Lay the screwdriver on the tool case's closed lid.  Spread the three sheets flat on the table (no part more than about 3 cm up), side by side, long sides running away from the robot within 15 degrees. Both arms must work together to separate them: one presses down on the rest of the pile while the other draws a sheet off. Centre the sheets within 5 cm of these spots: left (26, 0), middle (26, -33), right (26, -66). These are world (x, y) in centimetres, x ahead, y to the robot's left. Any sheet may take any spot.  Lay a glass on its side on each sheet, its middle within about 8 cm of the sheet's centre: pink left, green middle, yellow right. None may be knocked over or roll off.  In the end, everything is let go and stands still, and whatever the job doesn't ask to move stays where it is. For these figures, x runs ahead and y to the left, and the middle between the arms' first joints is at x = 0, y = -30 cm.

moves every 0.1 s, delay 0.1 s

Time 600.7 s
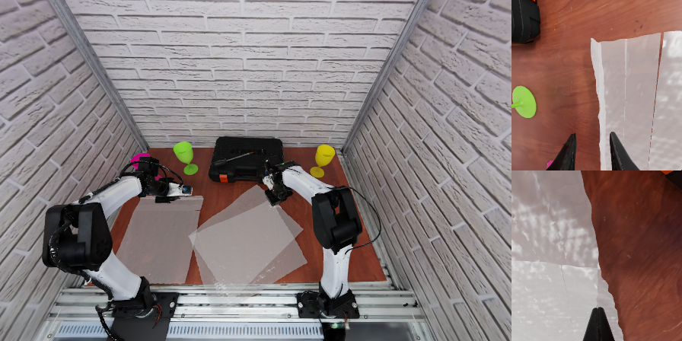C550 R528688359496600509589499546000 L420682367529587540496543410032

R501503497 L497522500505500500500
R500503499 L497538492492499499500
R500502500 L498536497490499500500
R500502500 L498537498490499500500
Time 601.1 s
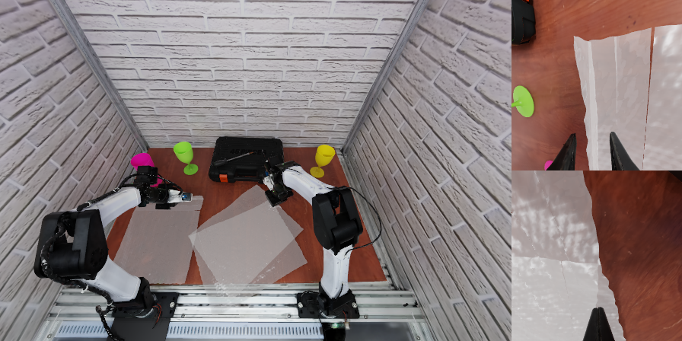C550 R528688358497600508589499546000 L420689364529587539496542409032

R499502500 L497528501493499500500
R499502500 L497522504496499500500
R499502500 L497518506497499500500
L497518506
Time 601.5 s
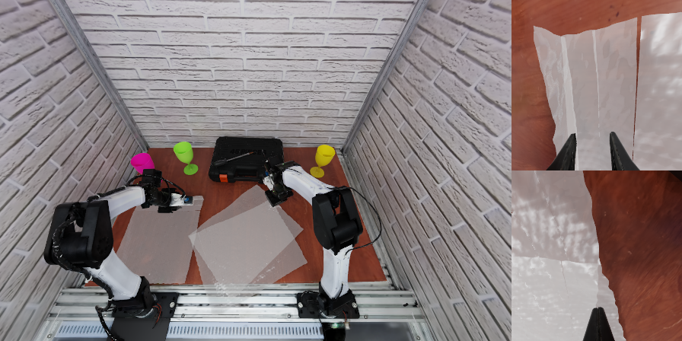C550 R528688358497600508589499546000 L420695363529590533496536407032

L497514506
L497511506
L497510506
L497510506
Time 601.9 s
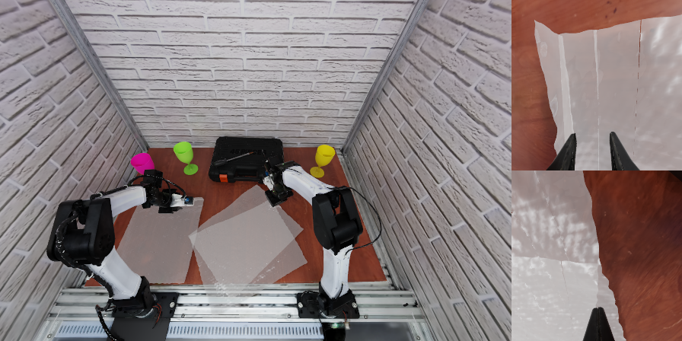C550 R528688358497600508589499546000 L420696363530590532496535406032

L497508507501500501512
L497506507501500501512
L497503506502499501524
L497503503501499501518
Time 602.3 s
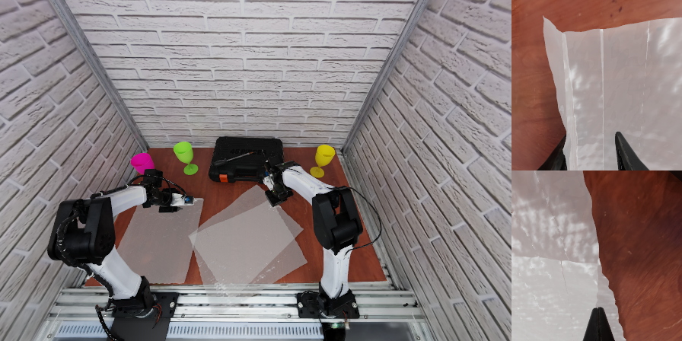C550 R528688358497600508589499546000 L420696364530589534496536407050

L497508492490499501515
L497514479478499501506
L497515480473499501510
L497515483472499502508
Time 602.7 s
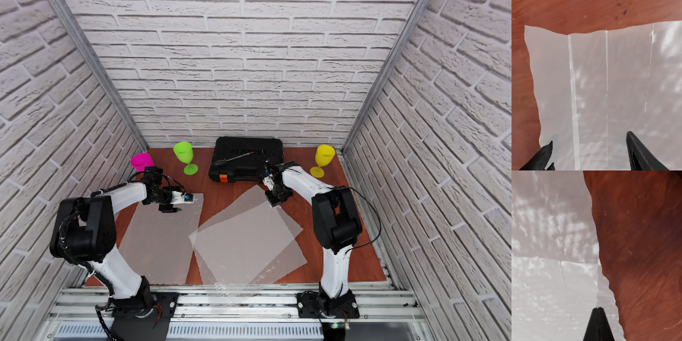C550 R528689358497600507589499546000 L420696364530592525496527404067

L497514484472499502510
L497513485471500503506
L497513484471499503508
L498512482471500503505
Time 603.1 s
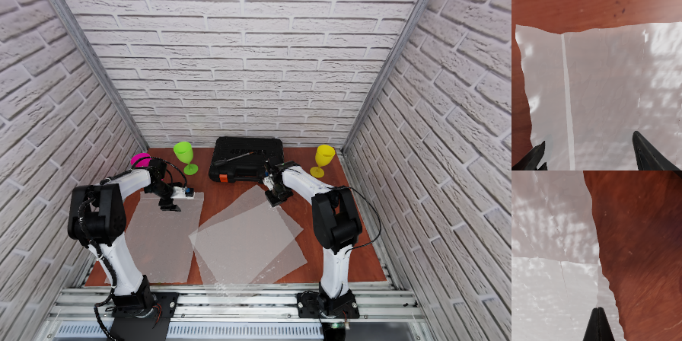C550 R528689358497600507589500546000 L419697366530595505497506400079

L499512489482500503500
L499511497492500502500
L499510496496500502500
L498509497497500503500
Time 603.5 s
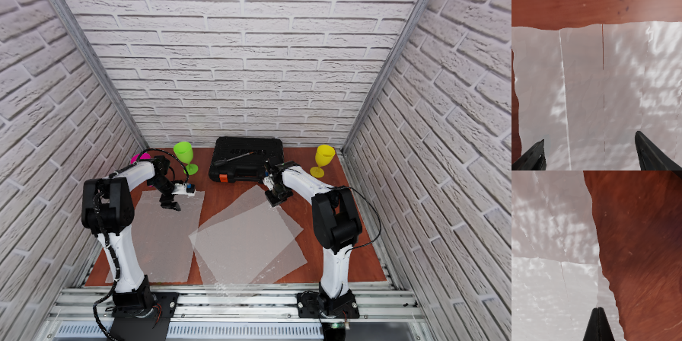C550 R528689358497600507589500546000 L419698366530595496496497400081

L499509497497500503500
L499509497497500502500
L498509497497500502500
L498509497497500503500
L499509497497500502500
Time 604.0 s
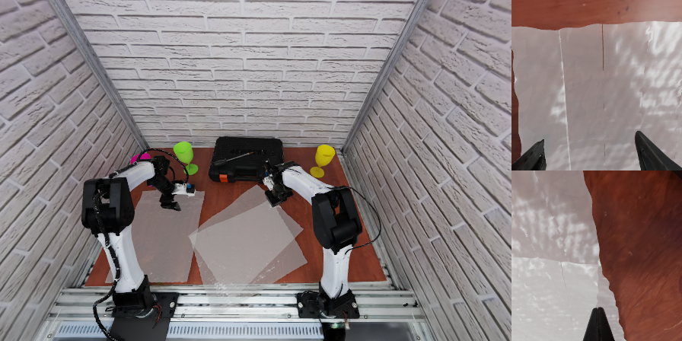C550 R528689358497600507589500546000 L419698366529595496496497400081

L499507498497500502500
L499506498
L499506498
L499506497
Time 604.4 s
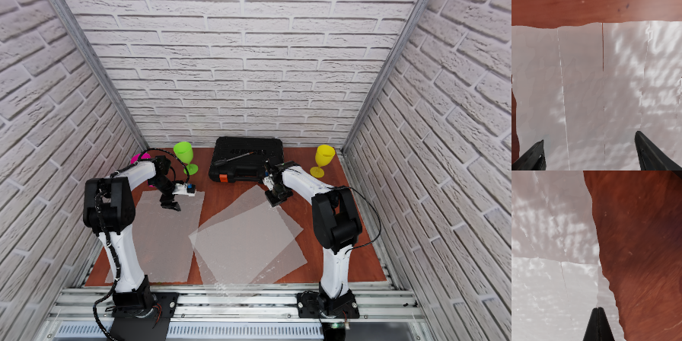C550 R528689358497600507589500546000 L419698366528596495496495400081

L499506498
L499506498
L499506498
L499506497
L499506497
L499505497
L499505497
R500499500501501500514 L499501497500499501500
R500498500502501501508 L499496497501499501500
R501496495504502502519 L501484497503495502500
R502494491506503504512 L503472496505490503500
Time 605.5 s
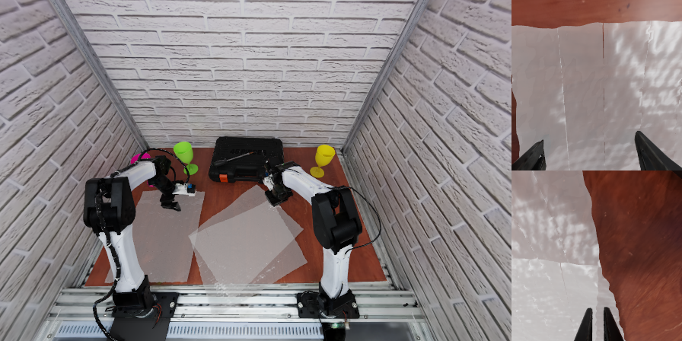C550 R528690358497600507589500545013 L419698366528596495497496400081

R503488487507503504527 L511468495502472506500
R503480488509503505519 L517465494499457508500
R503479489510503505528 L528468495498445508506
R503483486509503505518 L534473494498439508506
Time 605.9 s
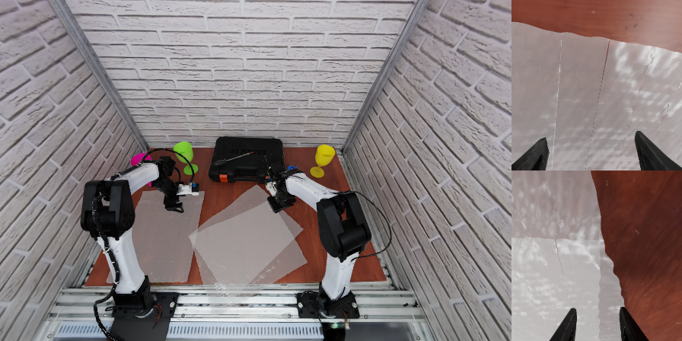C550 R530690351495599510591500543048 L424695362519598496527491404083

R504486485508503505527 L536478491499437507506
R504487486507503505518 L535479490501438506500
R503486487509503506524 L533478490505439505500
R503486487512503507515 L532476490507439505500
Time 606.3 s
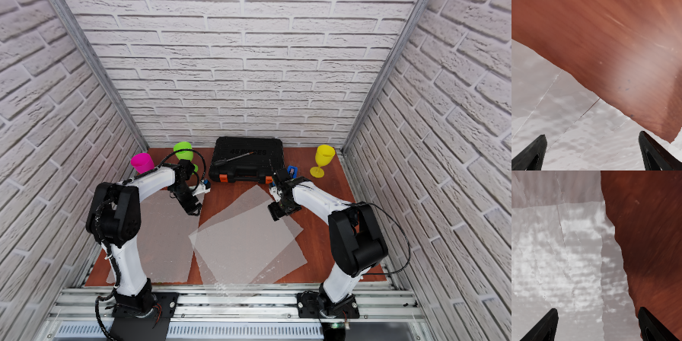C550 R533689344493599514592501540081 L437696355507600496573493433089

R505486483516504510512 L530476490510442504500
R506485481520505512500 L529477490511445502500
R508490478515504510500 L522478492510461500500
R508494478510503506500 L517478495509477499500
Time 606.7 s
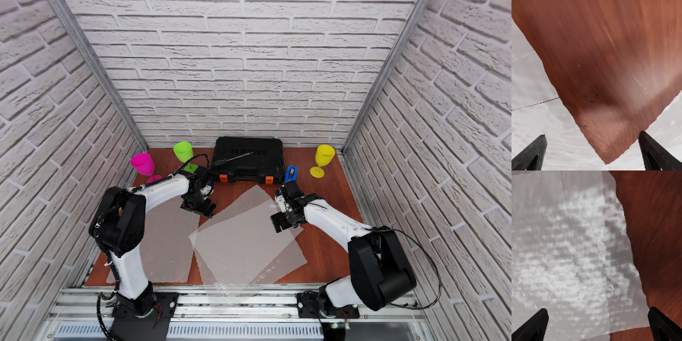C550 R536688333487596525593503537093 L447695348498600500596502473089

R506497485504501502500 L510478500508492497500
R507500487499501499500 L506478502507503496500
R504497494 L503478504506504496500
R503496497 L503478506507504496500
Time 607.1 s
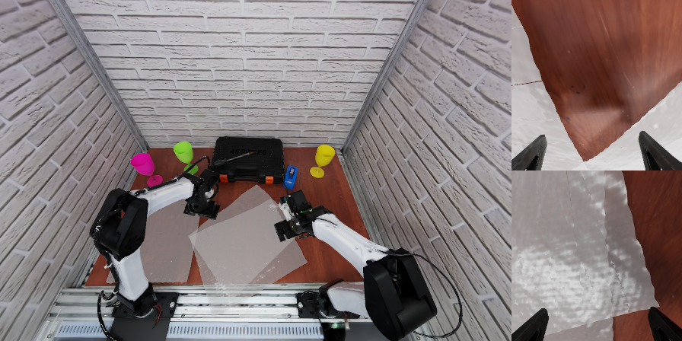C550 R538689328486596525593504537093 L449695347497600501598503479089

R502496499 L503478506507503496500
R501495500 L503478506507503496500
R501495501 L503478506507503496500
R501495501 L503478506507502496500
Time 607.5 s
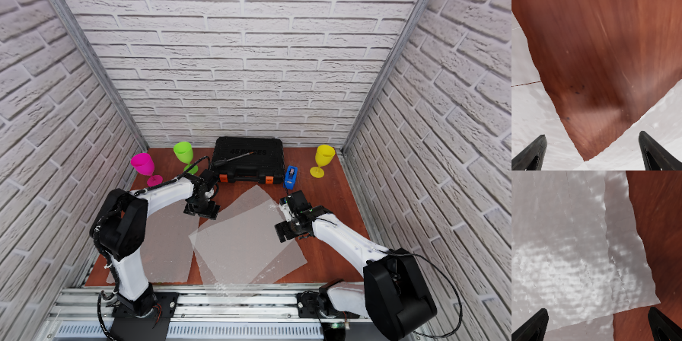C550 R538689328486596524593504537093 L449695347497600501597503478089

R501495501 L503480505506502496500
R501496501 L502487504504501497500
R501497501 L501495502
hold
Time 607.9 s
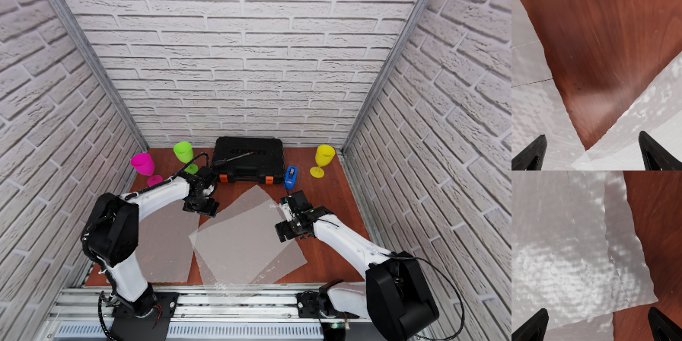C550 R538688328486596526593504536093 L450690348500600507597502476089

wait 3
R495507498497496499500 L501507498498500500500
R489514494494491497500 L500512496497499501500
R488522494491491496500 L499519493495499502500
R488526496490492495500 L498525490493499503500
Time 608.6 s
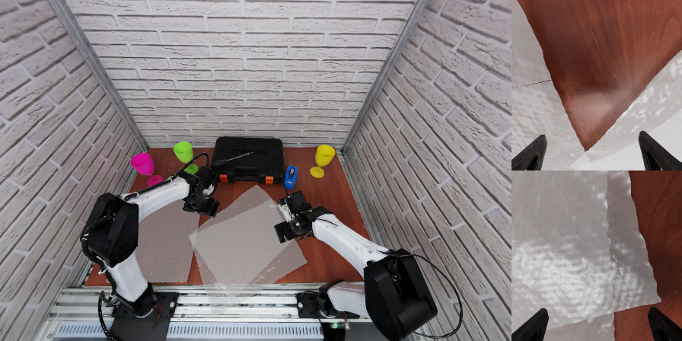C550 R538690327487597522592504538093 L450690348500600507597501476089

R491519503494495497500 L498526491492499504500
R491512509498497499500 L498525492492500504500
R492509510 L499521494493500503500
R493509509500498501500 L499519496494500503500
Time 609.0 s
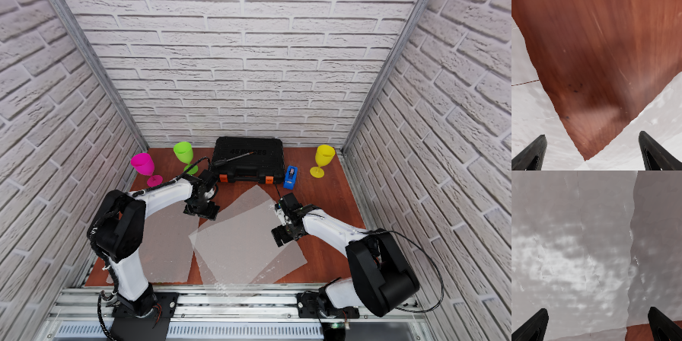C550 R536697325490599513591504541093 L449696346497600501597503476089

R494510506499498500500 L500517497495499502500
R495511504 L500515498496499502500
R497510502498498499500 L501511499497499502500
R497510500497498499500 L501510499497499502500
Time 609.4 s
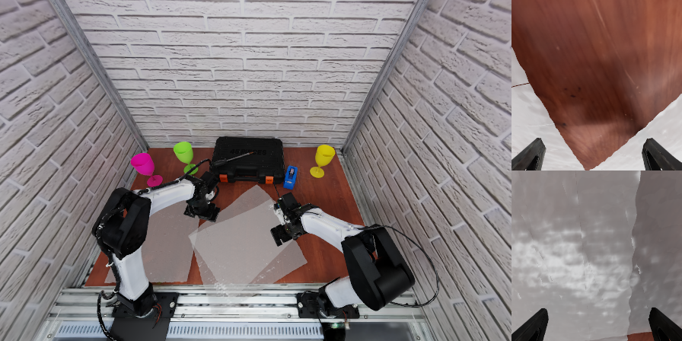C550 R536698326491599512591504541093 L449698346496600499597503476089

R497510500497498499500 L501510499497500502500
R497509500 L501510499497500502500
R497510500 L501510499497500501500
R497509500 L500510499497499502500
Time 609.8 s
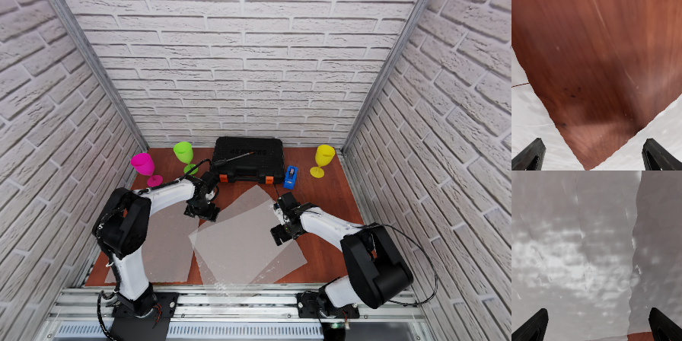C550 R536698326491599511591504541093 L449698346496600498597503476089

R495509499498498501489 L501510499
R493509498498499501489 L501509499
R492510497497499502482 L500509499
R492510495497499502488 L500509499
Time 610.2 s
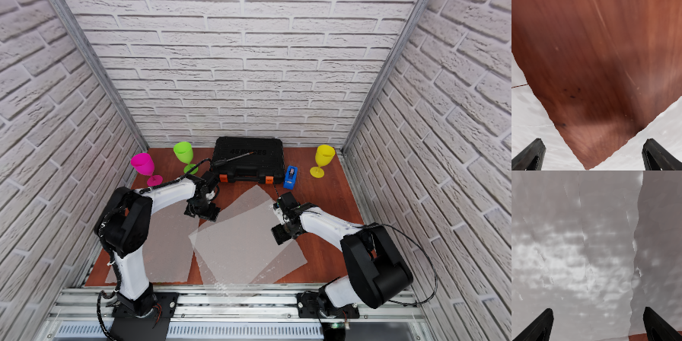C550 R535698326491599512591504541078 L449698346496600497597504475089

R492510495497499502482 L500509499
R492510494496499502488 L501509499
R497510494497500497493 L501509499
R501509494499500493500 L501509499
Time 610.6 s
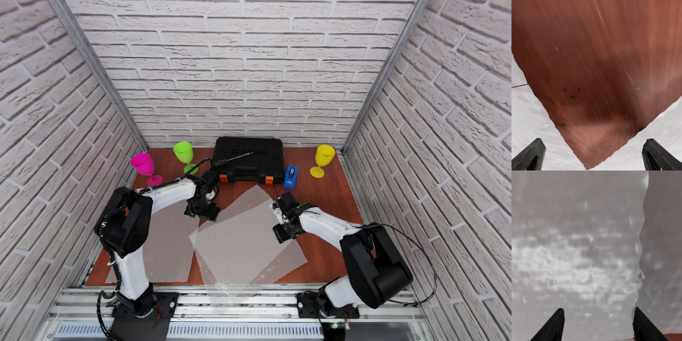C550 R535698327491599513591503541062 L449698346496600497597504475089

R503508494500501489500 L501509499
R505507494502502486500 L501509499
R506506494503502484494 L501509499
R508505494503502482495 L501509499
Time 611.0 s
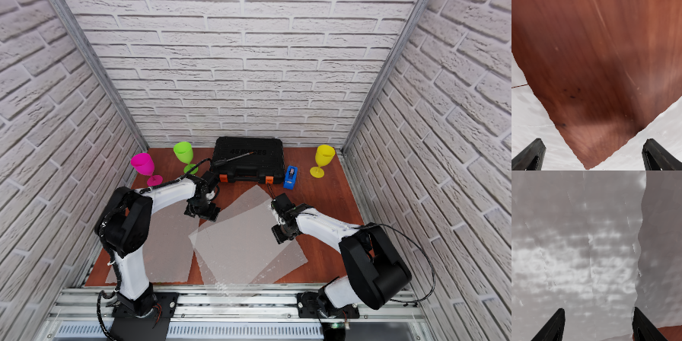C550 R535697327501598517591492540060 L449698346495600497597504475089

R510505494504502480494 L501509499
R511503493505502478500 L501509499
R511503493506502476495 L501509499
R510502493506502475500 L501509499
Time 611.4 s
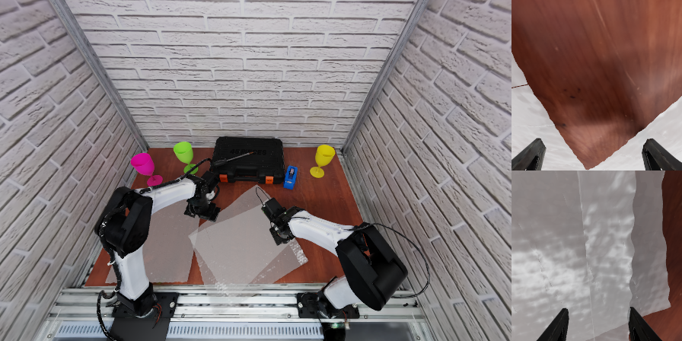C550 R535696327518595526588473538053 L449698346495600497597504475089

R510502493506502475495 L501509499
R509501493506502476500 L501509499
R503506494502500485500 L501509499
R496510494498499494500 L501509499
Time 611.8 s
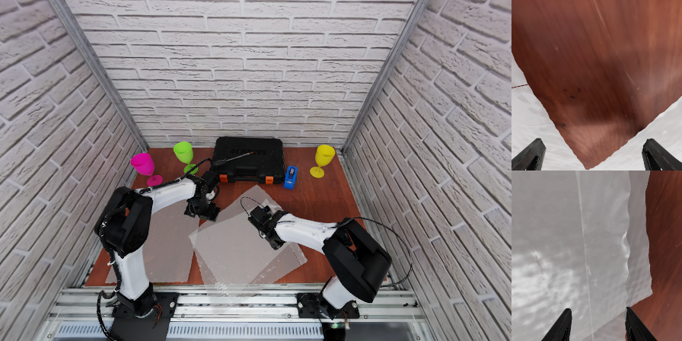C550 R534695326534588534582454536049 L449698346495600497597504475089

R500509496495498498510 L501509499
R502507497494496499510 L501509499
R496510499490494508512 L501509499
R485514500487492520507 L501509499
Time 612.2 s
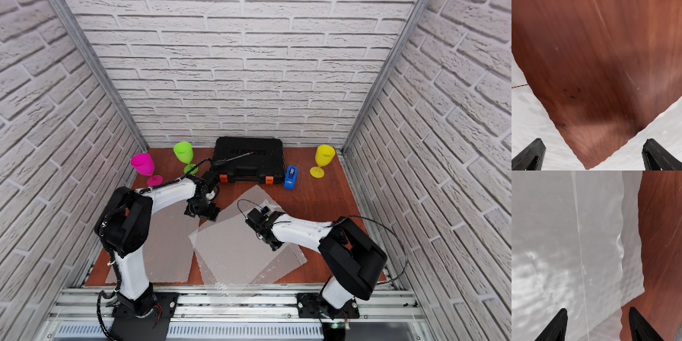C550 R535694327537586535579451537060 L449698346495600497597504475089

R485515499484493528505 L501509499
R484516498484493532500 L501509499
R483515496483492533500 L501509499
R483513495483491533500 L501509499
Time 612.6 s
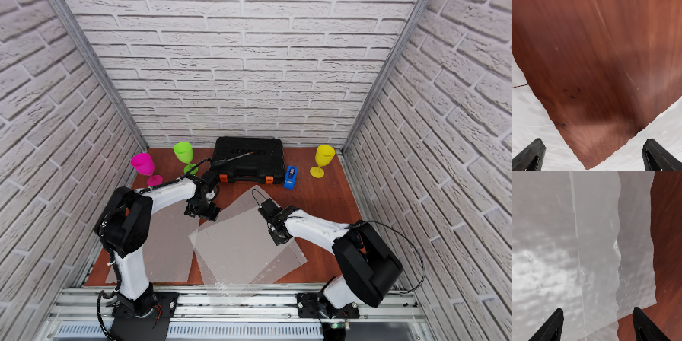C550 R536696328518595524587473541064 L449698346495600497597504475089

R486508487481492530500 L501509499
R489503479480493528500 L501509499
R486496478480493529493 L501509499
R484491479481493531493 L501509499
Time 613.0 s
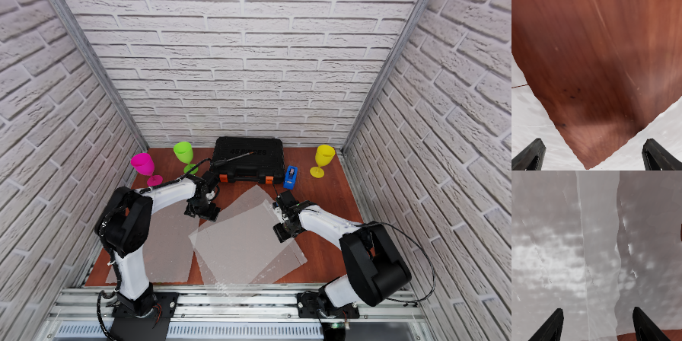C550 R536697326487599507590509543062 L449698346495600497597504475089

R483489486484494530490 L501509499
R482489493487495529494 L501509499
R489496504495499514481 L501509499
R498502512502503500484 L501509499
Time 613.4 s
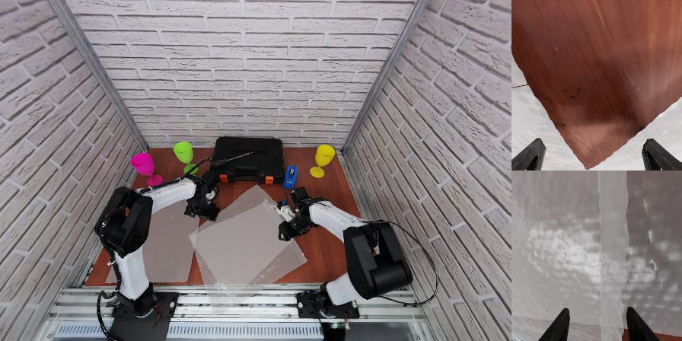C550 R535695325464593496585534539046 L449698346495600497597504475089

R498503510505503495475 L501509499
R496502507504502494483 L501509499
R499501504505502490471 L501509499
R504500503507503485479 L501509499
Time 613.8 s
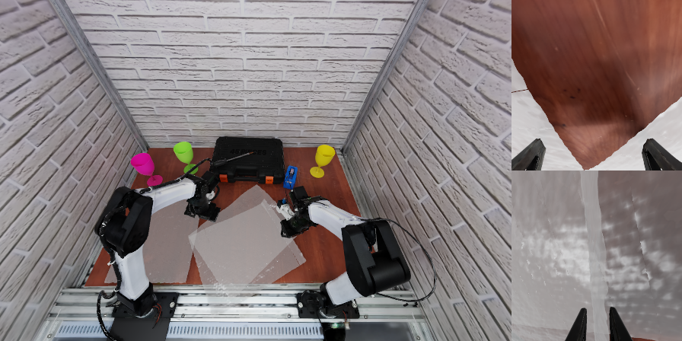C550 R534696326470595499588528539008 L449698346495600497597504476089

R503498501507502485493 L501509499
R503499500505502488500 L501509499
R500500498502500495500 L501509499
R496500496500498500500 L501509499
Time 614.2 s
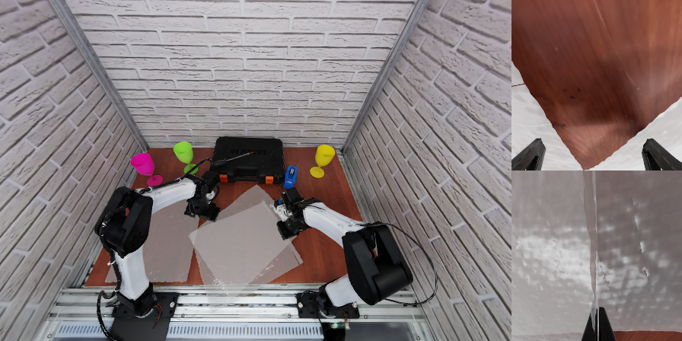C550 R534695326481598505590515540002 L449698346495600497597504476089

R496500496 L501509499
R496500496 L501509499
R496500496 L501509499
R496500496 L501509499
R496500496 L501509499
R497500497 L501509499
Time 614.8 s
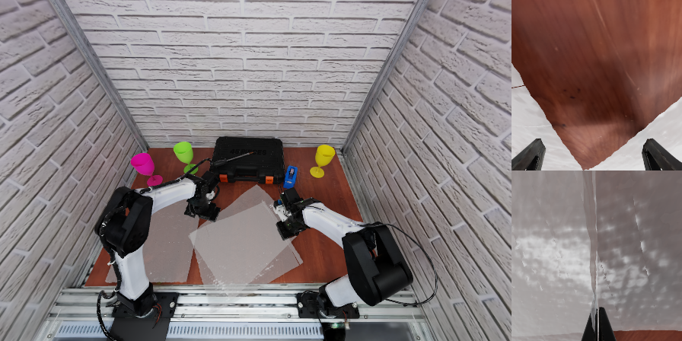C550 R534695326482598505590515541002 L449698346495600497597504476089

R498500498 L501509499
L501509499
L501509499
L501509499
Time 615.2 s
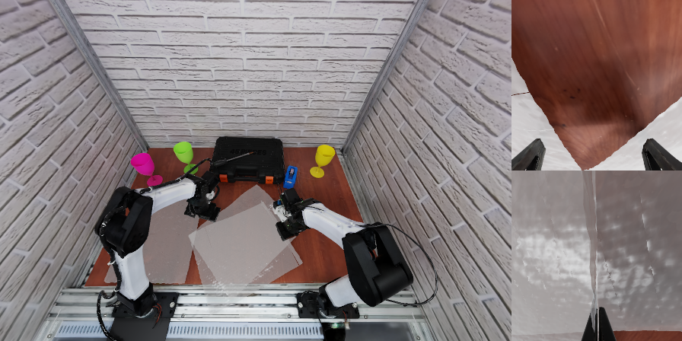C550 R533695325480598505590516541002 L449698346495600497597504476089

L501509499
L501509499
L501509499
L501509499
L501509499
L501509499
R503499498499500498499 L501509499
R505498496498500497499 L501509499
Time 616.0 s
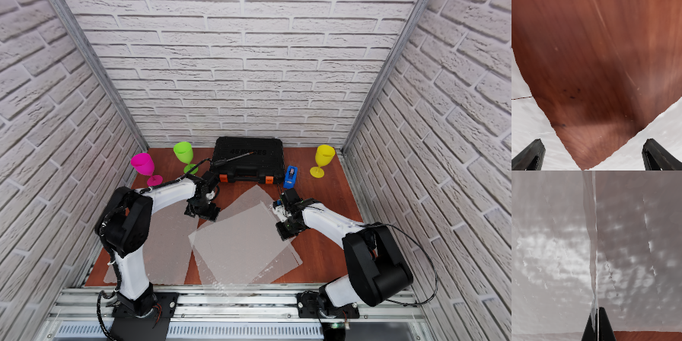C550 R533695325480598504589516542002 L449698346495600497597504476089

R511495496498499495499 L501509499
R515492497498498494499 L501509499
R521489504500496495499 L501509499
R526488511500495496499 L501509499
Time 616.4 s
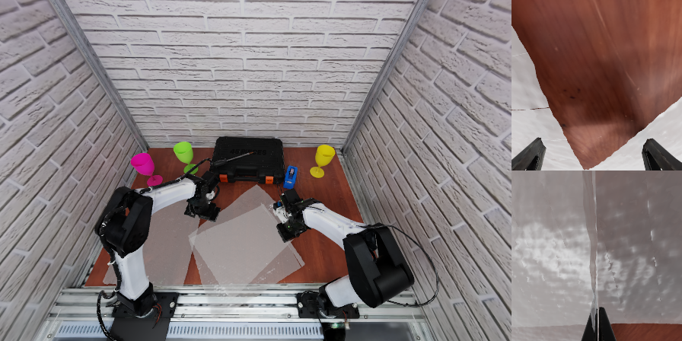C550 R535695323482598502589515543002 L449698346495600497597504476089

R529488516499494497499 L501509499
R529489517498491497499 L501509499
R523490516494485496499 L501509499
R517492513490480495499 L501509499
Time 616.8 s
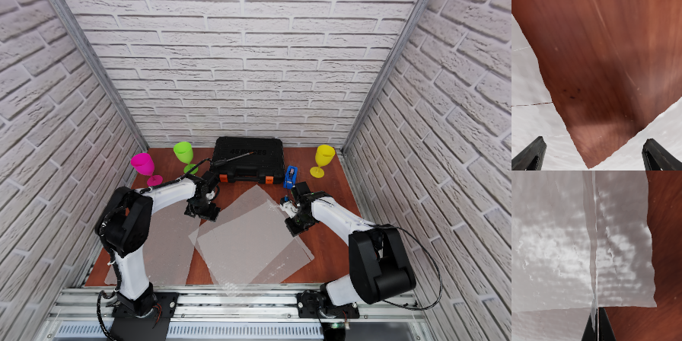C550 R544690329484599501586514548002 L449698346495600497597504476089

R505493519489472495499 L501509499
R496494524491468496499 L501509499
R485497532494466498499 L501509499
R477499536496466499499 L501509499
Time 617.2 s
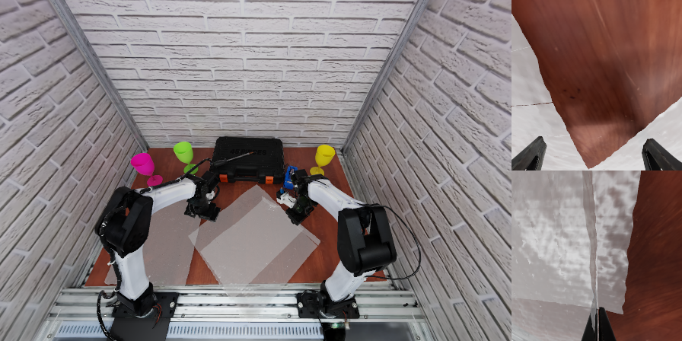C550 R543688339487599491571515569002 L449698346495600497597504476089

R470500535495466499499 L501509499
R467501533493468498499 L501509499
R469501527491469497499 L501509499
R472502522489470497499 L501509499
